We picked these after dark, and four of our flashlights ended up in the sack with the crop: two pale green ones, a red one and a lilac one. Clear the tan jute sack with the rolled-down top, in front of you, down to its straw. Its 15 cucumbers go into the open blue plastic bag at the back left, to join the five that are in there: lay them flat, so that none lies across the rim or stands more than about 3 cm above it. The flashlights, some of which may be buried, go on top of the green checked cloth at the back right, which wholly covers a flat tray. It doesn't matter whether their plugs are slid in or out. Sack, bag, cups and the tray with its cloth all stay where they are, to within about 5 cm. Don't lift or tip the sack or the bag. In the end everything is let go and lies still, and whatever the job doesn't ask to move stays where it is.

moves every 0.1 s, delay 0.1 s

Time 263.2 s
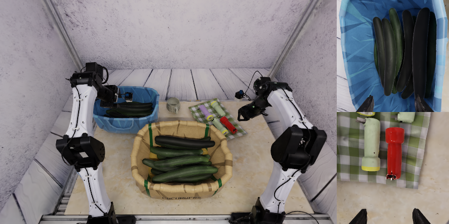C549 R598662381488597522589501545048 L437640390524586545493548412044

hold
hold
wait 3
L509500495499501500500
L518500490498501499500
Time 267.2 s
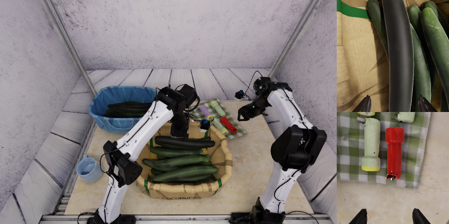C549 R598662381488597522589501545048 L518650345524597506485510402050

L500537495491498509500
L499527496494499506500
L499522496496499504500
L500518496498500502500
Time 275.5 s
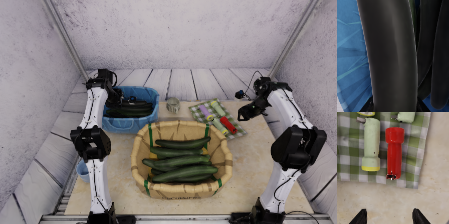C549 R598662381488597522589501545048 L431660406509589545490546412038

L516533502493506493500
L514527502495504494500
L514520502496504494500
L514512501498504494500
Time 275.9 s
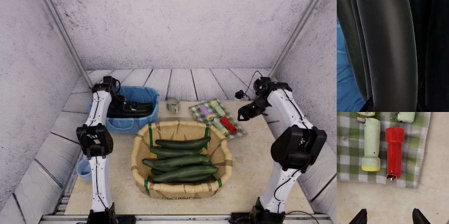C549 R598662381488597522589501545048 L432674406510593535488536408038

L514510501499504494500
L514506501500503494500
L514504501499503494500
L514500500500503494500
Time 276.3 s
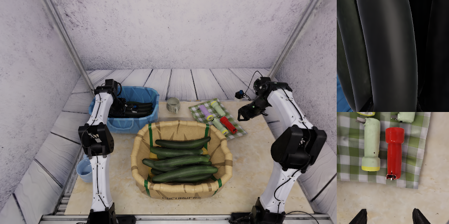C549 R598662381488597522589501545048 L432680406511594533488534407038

L514497500500504494500
L514492499501503494500
L514491499501503494500
L514491499501503494500
L514491499501503494500
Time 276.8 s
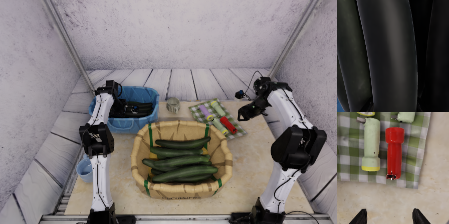C549 R598662381488597522589501545048 L432682407511594532488533406038

L513491499501503495500
L510492499501503496500
L506492499501502497500
L502493499
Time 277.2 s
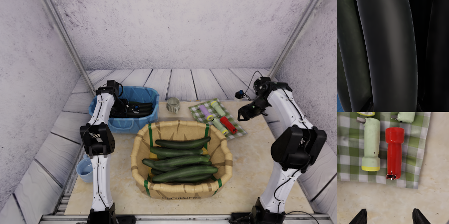C549 R598662381488597522589501545048 L435681406516594532488534407038

L499494500
L498495500
L498495500
L498496500
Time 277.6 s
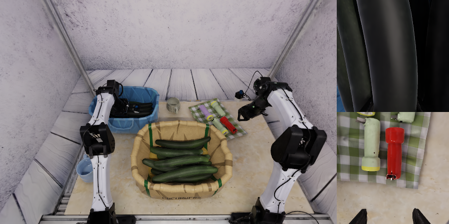C549 R598662381488597522589501545048 L436680406517593532487534407038

L499497500
L499497500
L500497500
L500497500
L500497500
L499497500
L499497500
L500497500
L500497500
L500497500
L499497500500500501514
L500498500500500501510
L500499499500500501505
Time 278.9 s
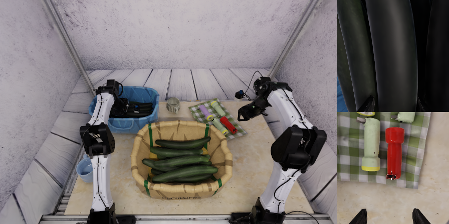C549 R598662381488597522589501545048 L436678407517592535487537408046

L499517493494499500500
L498536490489499500500
L499543489487499500500
L500541490487499500500
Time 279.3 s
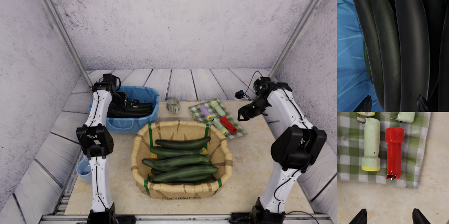C549 R598662381488597522589501545048 L436669409517589542487544411048

L499529489489499500500
L498510489493499501500
L498480489
L498460489
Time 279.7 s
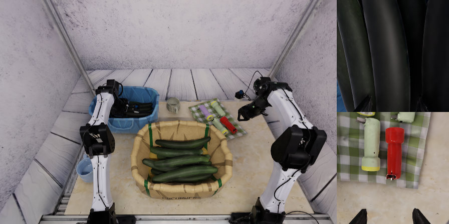C549 R598662381488597522589501545048 L436680405518594530487533406048

L498443485505499500500
L499431480507499499500
L501423471509499497500
L502413467512499495500
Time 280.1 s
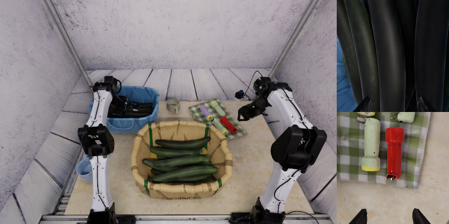C549 R598662381488597522589501545048 L436670402518593531487533407048

L503416469513498494500
L503424474513498493500
L503445481510498494500
L503462484506499495500
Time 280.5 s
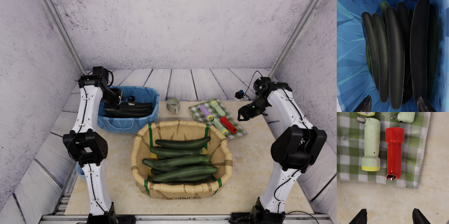C549 R598662381488597522589501545048 L437648393521589541489544411048

L501475489504499496500
L500480492503499497500
L499480495504499498500
L500480495505499499500
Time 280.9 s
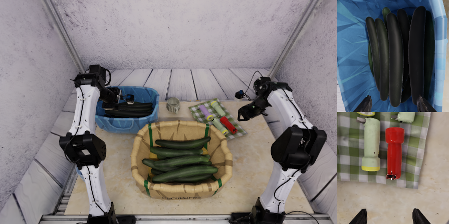C549 R598662381488597522589501545048 L438645390524588541491544411048

L500479497505499499500
L500479498506499499500
L500479498506499499500
L499482499505499499500
